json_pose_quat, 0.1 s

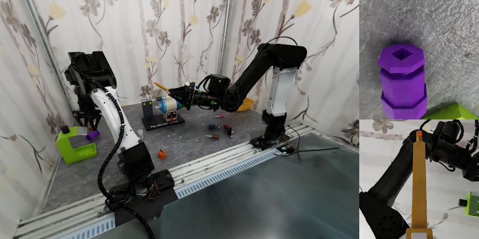R 213 111 239, 54 83 15, 18 6 -98, 16. L 374 466 65, -22 12 -97, -61 -79 4, 51. Camera -328 326 430, 80 -37 -48, -42 -91 0
{"right": {"position": [0.213, 0.111, 0.239], "rotation": [0.713, -0.635, 0.150, -0.256], "gripper": 0.016}, "left": {"position": [0.374, 0.466, 0.065], "rotation": [0.022, -0.938, 0.322, 0.127], "gripper": 0.051}}

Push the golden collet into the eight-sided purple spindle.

{"right": {"rotation": [0.714, -0.634, 0.150, -0.256], "gripper": 0.000}, "left": {"position": [0.385, 0.472, 0.052], "rotation": [0.041, -0.940, 0.323, 0.101], "gripper": 0.052}}
